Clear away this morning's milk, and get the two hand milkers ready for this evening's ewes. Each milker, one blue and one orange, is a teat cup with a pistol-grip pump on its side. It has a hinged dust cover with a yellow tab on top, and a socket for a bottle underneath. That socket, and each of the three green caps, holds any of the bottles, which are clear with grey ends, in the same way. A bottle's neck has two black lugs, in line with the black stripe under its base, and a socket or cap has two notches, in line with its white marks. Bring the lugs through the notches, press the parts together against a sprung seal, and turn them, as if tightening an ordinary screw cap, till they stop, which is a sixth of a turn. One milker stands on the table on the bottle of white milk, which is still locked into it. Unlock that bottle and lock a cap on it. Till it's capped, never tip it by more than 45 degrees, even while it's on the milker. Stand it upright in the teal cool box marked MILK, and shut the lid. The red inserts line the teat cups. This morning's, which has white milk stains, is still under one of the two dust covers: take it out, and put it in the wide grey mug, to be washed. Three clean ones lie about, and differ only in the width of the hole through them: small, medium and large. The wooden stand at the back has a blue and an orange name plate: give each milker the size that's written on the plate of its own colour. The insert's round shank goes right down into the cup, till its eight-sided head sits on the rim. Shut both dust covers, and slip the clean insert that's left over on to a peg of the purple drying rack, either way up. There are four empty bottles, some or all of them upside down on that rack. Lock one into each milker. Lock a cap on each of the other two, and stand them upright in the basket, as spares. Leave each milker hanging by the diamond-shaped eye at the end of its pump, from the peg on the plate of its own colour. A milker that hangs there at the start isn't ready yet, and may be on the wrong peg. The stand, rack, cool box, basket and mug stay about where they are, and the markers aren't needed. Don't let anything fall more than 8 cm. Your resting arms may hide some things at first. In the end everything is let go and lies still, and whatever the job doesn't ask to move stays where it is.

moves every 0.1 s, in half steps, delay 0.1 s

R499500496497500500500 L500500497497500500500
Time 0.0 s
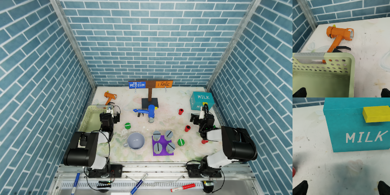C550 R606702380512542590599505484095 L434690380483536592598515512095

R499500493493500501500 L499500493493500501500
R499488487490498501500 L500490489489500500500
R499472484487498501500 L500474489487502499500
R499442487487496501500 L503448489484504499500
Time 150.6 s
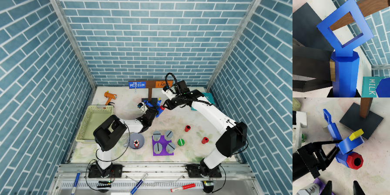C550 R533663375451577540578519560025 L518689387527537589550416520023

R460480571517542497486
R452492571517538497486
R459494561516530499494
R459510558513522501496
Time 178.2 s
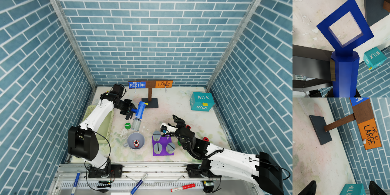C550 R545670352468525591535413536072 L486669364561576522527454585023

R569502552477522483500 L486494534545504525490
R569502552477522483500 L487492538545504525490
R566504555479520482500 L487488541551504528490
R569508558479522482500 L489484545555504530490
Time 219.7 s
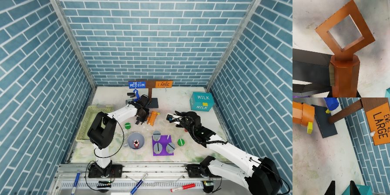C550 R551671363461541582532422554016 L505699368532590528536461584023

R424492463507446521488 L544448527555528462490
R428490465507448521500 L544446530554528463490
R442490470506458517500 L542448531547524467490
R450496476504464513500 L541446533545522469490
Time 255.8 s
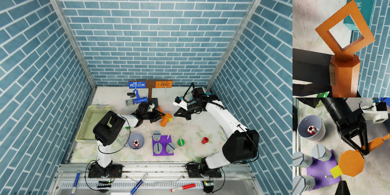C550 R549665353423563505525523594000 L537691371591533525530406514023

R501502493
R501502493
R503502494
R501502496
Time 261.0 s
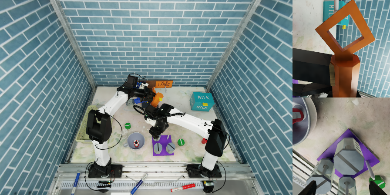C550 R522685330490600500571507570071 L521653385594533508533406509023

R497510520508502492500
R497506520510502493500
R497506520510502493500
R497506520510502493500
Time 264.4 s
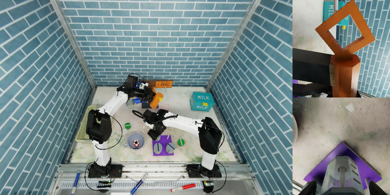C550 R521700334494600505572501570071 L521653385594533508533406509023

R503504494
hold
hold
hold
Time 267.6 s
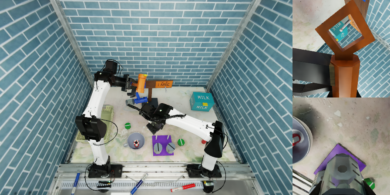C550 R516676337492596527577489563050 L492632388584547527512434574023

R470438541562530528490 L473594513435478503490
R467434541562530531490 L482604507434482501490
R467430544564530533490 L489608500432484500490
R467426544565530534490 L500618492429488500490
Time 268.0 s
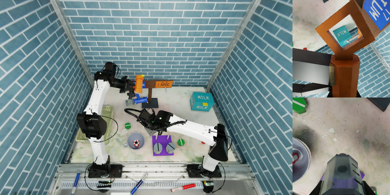C550 R513674340490587549583480552050 L488640389581553525504452588023

R467422544565530534490 L507628484426490500490
R466418542565528537490 L513632479425492499490
R467414541566528538490 L516630473424492497490
R466414540566526538490 L520624466426494497490
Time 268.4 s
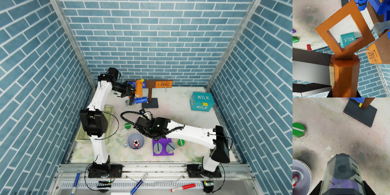C550 R508671343489572569589476539050 L488652388580558515499476597023

R466412537566526538490 L525620458425496496490
R465412535566526538490 L527606453431498496490
R465416533565526537490 L525594455438500494490
R467422530565528534490 L518570462449500494490
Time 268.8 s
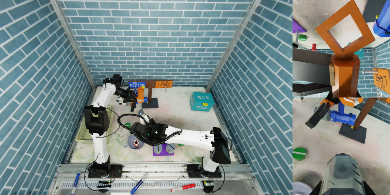C550 R502666347488551585593477527050 L490666384579561503497499600023

R469430528564530533490 L516550467458500494490
R473438527558528530490 L513536470465500493490
R475444525551524528490 L511532472467500493490
R486450528540520525490 L511532472467502493490
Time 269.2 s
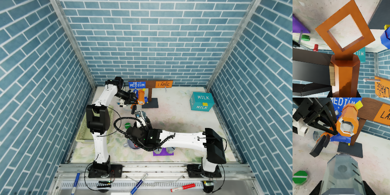C550 R497663350492529595597480515050 L491670383578562500496506600023

R493456527530516521490 L511528475470502493490
R500458525523514520490 L511526475470502493490
R503462523517512517490 L511526475470502493490
R507466521516512516490 L510524476473502493490
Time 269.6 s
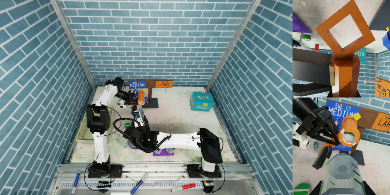C550 R494661353493520598598483511050 L491671382579561498496509600023

R511472523513512513490 L507514482479500496490
R514476523511514511490 L503502486489500497490
R514476523511512511490 L501496490493500499490
R513474516511512511490 L500498494
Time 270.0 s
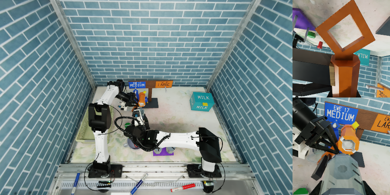C550 R494662355494518598598484509050 L492673380580559491497518598023

R511470511511510511490
R508468508511510511490
R508470508511510511490
R510470507510510513490
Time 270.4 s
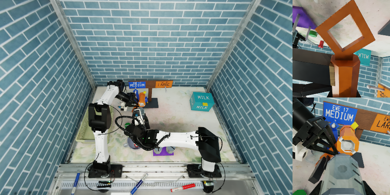C550 R494662356495518598598484508050 L492673379581559490497520598023

R510470507510510513490
R508474506508508511490
R507478504506506508490
R503484503504504507490
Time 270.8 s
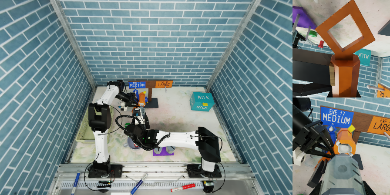C550 R495660357497515599599486505050 L492673379581559490497520598023

R501488501
R500490500
R500494500
R500494500
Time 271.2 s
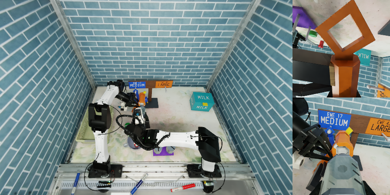C550 R495659357499513599599488503050 L492673379581559491497520598023

R500494500
R499494499
R499494499
R499494499
R499496499
R499494499
R499494499
R499496499
R499496499
R500496500
R500496500
R500496500
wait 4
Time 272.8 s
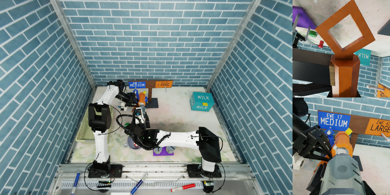C550 R495658357499513599599489503050 L492673379581558491497519598023

R497500503499498499490
R497500506
R499498510499498496490
R500498514499498493490
R499498516499498493490
R497500514500498494490
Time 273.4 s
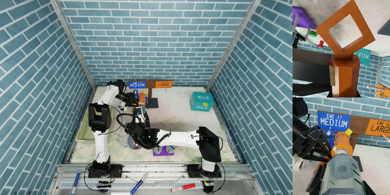C550 R496658359499513599599488503050 L492673379581558491497519598023

R496500510
R494502506
R494502503
R494504503
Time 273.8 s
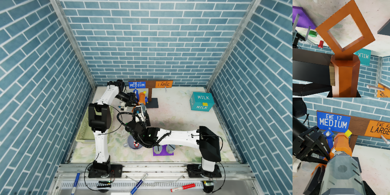C550 R496657360499514599599486503050 L492673379581558491497519598023

R494504503
R497504503
R499506501
R499506501
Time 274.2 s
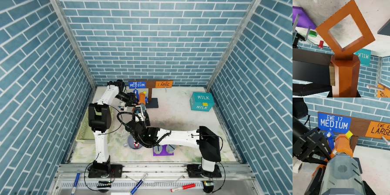C550 R495657360498513599599487504050 L492673379581559491497519598023

R500508500
R500508500
R500508500
R500508500
R500508500
R500508500
R500508500
R500508500
R500508500
R500508500
R500508500
R500508500
R500508500
R500508500
R500506500
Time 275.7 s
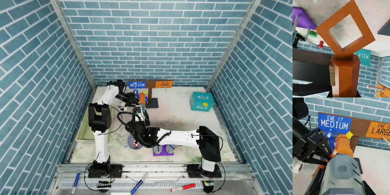C550 R495657360498513599599487504050 L492673379580559491497519598023

R500504500
hold
R503502503
R504502507
R501502510
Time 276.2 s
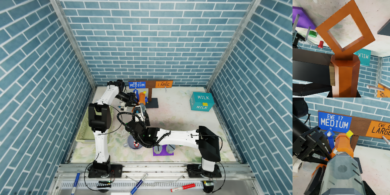C550 R495658360498513599599486504050 L492673379580559491497519598023

R497498511
R496496507
R496496507
R497494506
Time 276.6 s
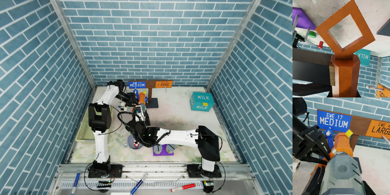C550 R496658361498514599599485504050 L492673380580559491497519598023

R497494506
R497494503
R497494503
R497496503
R497494503
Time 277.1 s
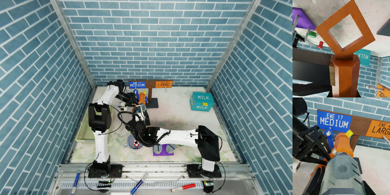C550 R496658362498514599599486504050 L492673380580559491497519598023

R499496501
R499494501
R499496501
R499496501
R499496501
R500496500
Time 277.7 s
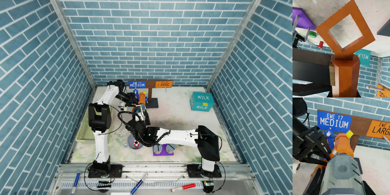C550 R495658362498513599599486504050 L492673380580559491497519598023

R500496500
R499496499
R500496500
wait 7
R500498500 L500498500
R499500504 L501498499
R500500508 L503498497
R501502513 L503498494499502499490
R503504514 L503498492
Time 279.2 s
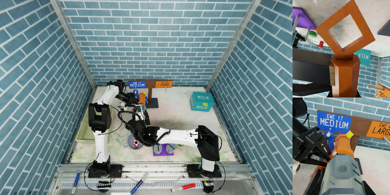C550 R495658362498514599599486504050 L492673380580559491497519598023

R503506514 L501498490
R501506510500504514490 L501500490
R501506507500506525490 L500500492
R501506507501508538490 L500500492
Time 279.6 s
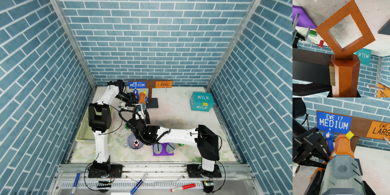C550 R496658364498514599599487504050 L493673379581558491497519598023

R503506506500510548490 L500500492
R503506506500512554490 L500500492
R503506506500512557490 L500500492
R503506506501512558490 L499500493
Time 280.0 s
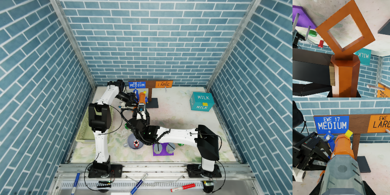C550 R495658364499513599600507500050 L493673379581558491497519598023

R503506506501512558490 L499500493
R501506504500512559490 L500500494
R501506504500512559490 L499502496
R500506503500512559490 L500502497
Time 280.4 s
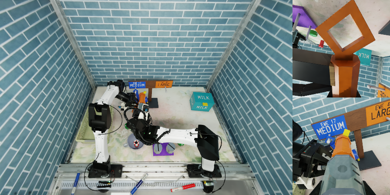C550 R495657364501513599595532495050 L493673379581558490498520598023

R497506500500510559490
R497506500500510559490 L497502500
R497506500501510558490 L496502501499498501490
R497506500501510558490 L496502501
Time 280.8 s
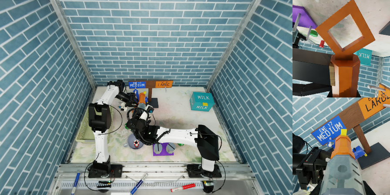C550 R496656364502514599583556491050 L493673379581558490498520598023

R497506500500510559490 L496502501
R497506500500508551490 L496502504
R496504499500506542490 L496502504
R496504496500504528490 L494504506500498503490
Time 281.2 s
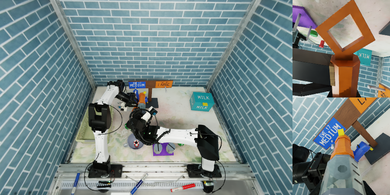C550 R496656364504514599566574487050 L492673379581558490498520598023

R493504493500502517490 L493504510501496504490
R493502493500500511490 L493504510
R493500490500500508490 L494504511
R496500493500500508490 L494504511
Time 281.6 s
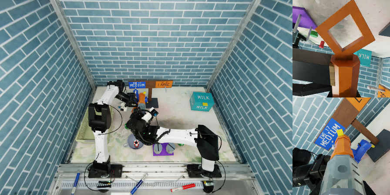C550 R496656364504515599561578486050 L492673379580559490497521598023

R496500496501500507490 L494504511
R496500496501500507490 L496502513
R496500496501500507490 L496502513
R496500496501500507490 L496502513
R496500496501500507490 L497502511
R497500497501500507490 L497502511
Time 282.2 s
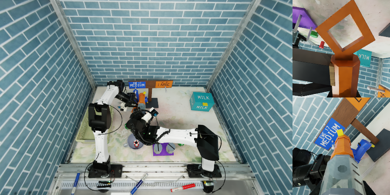C550 R496656364504515599561578486050 L492673379580559490497521598023

R497498497 L499502510
R499498496 L500500508
R499498496 L501502507
R499498496 L501500507
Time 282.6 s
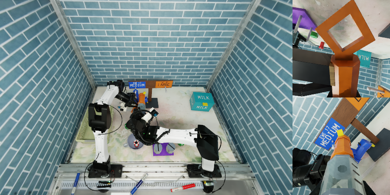C550 R496656364504515599560579486050 L492673379579560490497521598023

R499498496 L501500507
R499498496 L501500507
R499498496 L503500506
R499496496 L503500506
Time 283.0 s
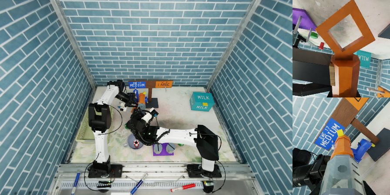C550 R496657364504514599559579486050 L492673379579560490497521598023

R497496497 L503500506
R497496497 L500500506
R497496497 L500500506
R500498500 L503500503
R501498504499500501490 L506500500
R503500503500500500523 L506500500501500499490
R500500503500500500523 L503498500
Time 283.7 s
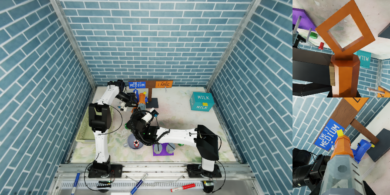C550 R496657364505514599559579486050 L492673379579561490497521598023

R501500496499500501521
R511510497496502487500 L500498483494502500490
R521512487496506482500 L499500479490504501490
R527510473494506477500 L499500476490504501490
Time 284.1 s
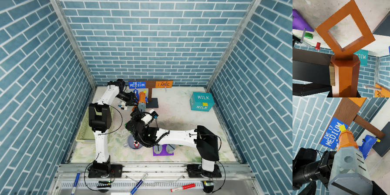C550 R494655362502513599550586488072 L493674382579560494496516599023

R530496459496504473500 L499502482494504506490
R535478453496502470500 L500506486501506510490
R555450473496506470500 L503504492511508517490
R572432496497508472500 L506502494520510523490
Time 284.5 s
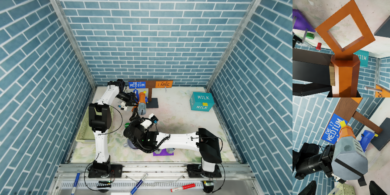C550 R493654354500513599549586488072 L492674381579561493496517598023

R574438514497510472500 L510496496523510523490
R581444518497510469500 L514486497528512523490
R583448524497510469500 L513476499533510524490
R588446525496510467500 L511468500537510525490
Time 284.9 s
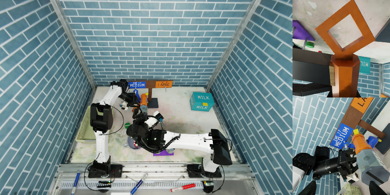C550 R499642352500513599546588489072 L495677381572569492499512599023

R593440523496510467500 L514460500540510525490
R595442521496510467500 L514458500541510524490
R595446518494508466500 L513462501540510525490
R595452516494508463500 L510466504540508525490
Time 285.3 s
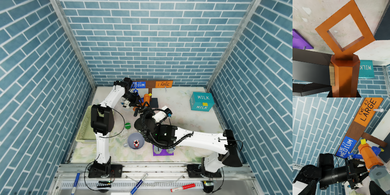C550 R509630353504512599542590488072 L498676380564577498504499600023

R596454514494508463500 L508468506541508527490
R596458511493508465500 L507468507541508527490
R598460510493508465500 L507466507542508528490
R599462506493506465500 L507468507542508528490
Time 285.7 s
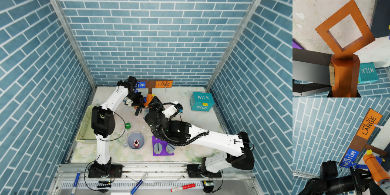C550 R520620354507510599540591488072 L501674380556583505510487599023

R598466504492506463500 L507468510542508528490
R600472501492506463500 L506468511544506527490
R599476500490504462500 L504468513544506527490
R598482499489504460500 L504468513544506527490
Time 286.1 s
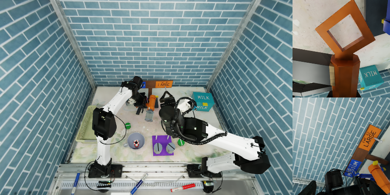C550 R533610353510509599537592488072 L505674379546588513517477596023

R598486496487504462500 L506466517547506527490
R595490493487504462500 L506466517547506527490
R593492491487502462500 L504466518547506527490
R593496489487502462500 L504462521548506525490
